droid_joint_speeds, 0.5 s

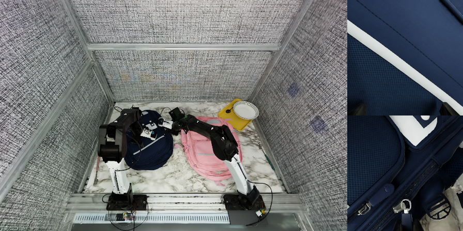R joints 39 138 112 -32 -10 -39, 437 93 45, 31 46 -83, 95 -22 23, 11. L joints -1 115 84 -67 13 103, 341 255 57, -13 -23 -97, -97 24 7, 76. Camera -127 65 886, 64 0 -77, 0 -100 0

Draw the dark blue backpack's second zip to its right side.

[0.00, 0.00, 0.00, 0.00, 0.00, 0.00, 1.00, 0.00, 0.00, 0.01, -0.01, 0.00, 0.01, 0.17]
